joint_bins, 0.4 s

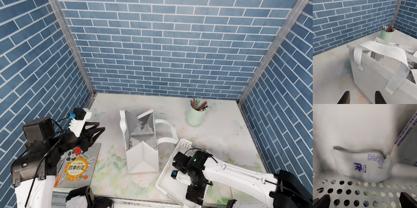R joints 56 80 47 -69 3 -16, 99 -177 70, -8 -20 -98, 95 -32 -1, 92. L joints 22 40 58 -51 53 27, 219 250 334, 76 -55 -34, -58 -81 1, 33. Camera -82 6 816, 68 4 -73, 8 -100 1

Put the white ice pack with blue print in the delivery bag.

128 135 117 147 128 128 255 128 128 128 128 128 128 93
